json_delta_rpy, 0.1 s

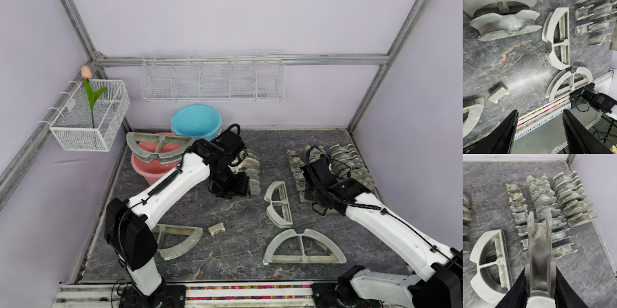R 294 -247 172, 60 -28 -75, -26 -96 14, 32. L 254 30 198, -1 -40 -92, -18 -90 40, 62. Camera -122 62 864, 64 -1 -77, -1 -100 0

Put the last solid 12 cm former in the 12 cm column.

{"right": {"position": {"x": 1.8, "y": -11.3, "z": -0.9}, "rotation": {"roll": 0.6, "pitch": -0.1, "yaw": -4.1}, "grip": 0.00}, "left": {"position": {"x": -1.6, "y": 4.2, "z": -4.3}, "rotation": {"roll": 0.8, "pitch": -1.4, "yaw": -3.0}}}
